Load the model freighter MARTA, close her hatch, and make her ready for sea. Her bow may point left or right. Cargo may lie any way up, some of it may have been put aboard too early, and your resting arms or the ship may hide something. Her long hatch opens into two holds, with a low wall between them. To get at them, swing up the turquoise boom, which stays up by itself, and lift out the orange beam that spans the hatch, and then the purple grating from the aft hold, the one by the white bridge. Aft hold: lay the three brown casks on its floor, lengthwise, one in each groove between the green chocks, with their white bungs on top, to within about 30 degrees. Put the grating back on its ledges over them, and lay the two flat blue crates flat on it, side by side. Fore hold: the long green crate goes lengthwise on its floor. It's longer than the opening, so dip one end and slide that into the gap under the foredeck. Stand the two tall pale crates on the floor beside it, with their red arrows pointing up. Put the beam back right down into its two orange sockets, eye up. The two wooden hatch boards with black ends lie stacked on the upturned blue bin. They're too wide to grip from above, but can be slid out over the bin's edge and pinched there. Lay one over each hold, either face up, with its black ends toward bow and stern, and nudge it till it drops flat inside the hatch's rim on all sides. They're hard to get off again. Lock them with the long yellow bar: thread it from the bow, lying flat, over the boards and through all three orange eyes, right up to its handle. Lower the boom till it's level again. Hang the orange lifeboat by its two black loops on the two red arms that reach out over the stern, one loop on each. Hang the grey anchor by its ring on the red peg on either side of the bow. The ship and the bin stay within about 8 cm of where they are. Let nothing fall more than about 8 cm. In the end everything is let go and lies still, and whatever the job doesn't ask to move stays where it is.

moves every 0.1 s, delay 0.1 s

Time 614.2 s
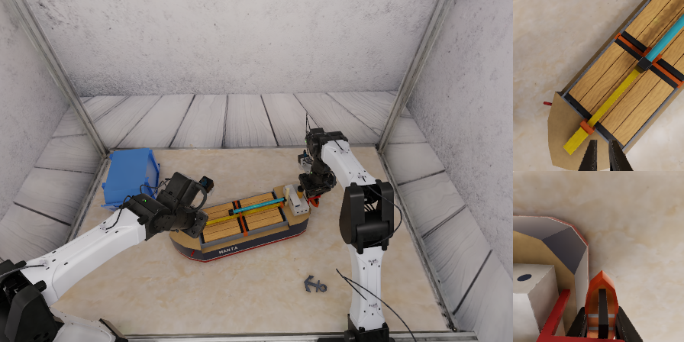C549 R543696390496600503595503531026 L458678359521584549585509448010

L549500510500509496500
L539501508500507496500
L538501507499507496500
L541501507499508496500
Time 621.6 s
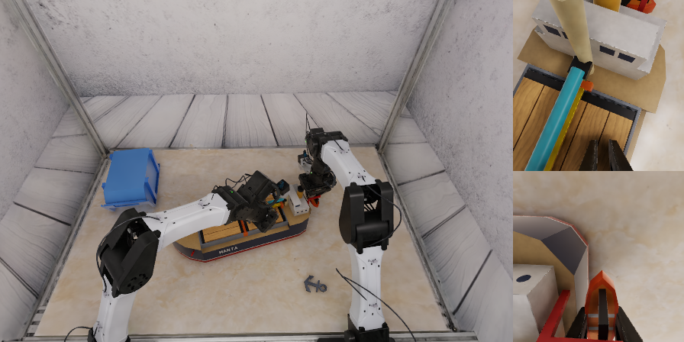C549 R543696391496600502595503531026 L509693369545582536562500422010

R500495500 L499502499
R500495500 L499502500
R500495499 L499502499
R500495500 L499502499
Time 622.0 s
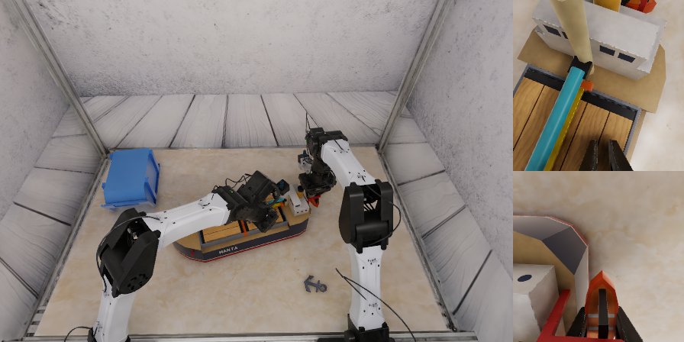C549 R543696390496600502595503531026 L509693369545582536562500422010

R500495500 L499502500
R500495500 L499502500
R500495500 L499502500
R500495500 L499502500
R500495500 L499502500
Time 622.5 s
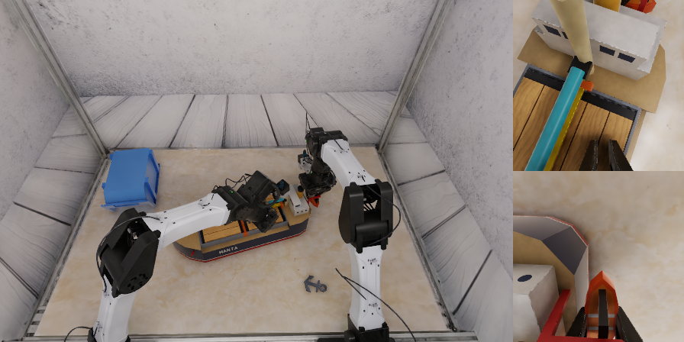C549 R543695391496600502595503531026 L509693369545582536562500422010

R500495500 L499502499
R500495500 L499502499
R500495500
R500495500
R500496500
R500496500
R500496500
R500496500
R500496500
R500496500
R500496500
R500498500501500500490 L499502500
R499500501 L499503500
R499502501 L499504500
R500503500 L499504500
